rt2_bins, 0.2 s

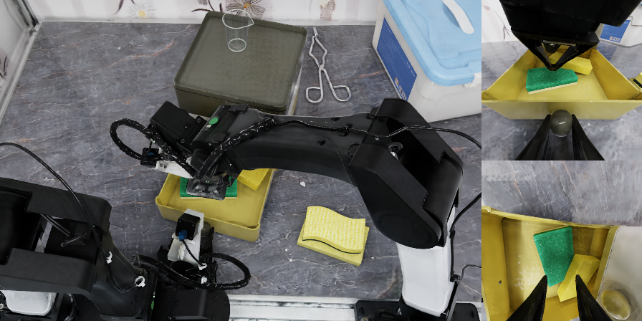R 245 57 81, 37 12 -92, 93 -14 35, 39. L 148 65 32, 92 -23 -32, -24 -97 -1, 29. Camera -146 -26 773, 52 3 -85, 4 -100 -1

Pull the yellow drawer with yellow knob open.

0 126 134 131 119 143 135 83 128 128 128 128 128 128 189
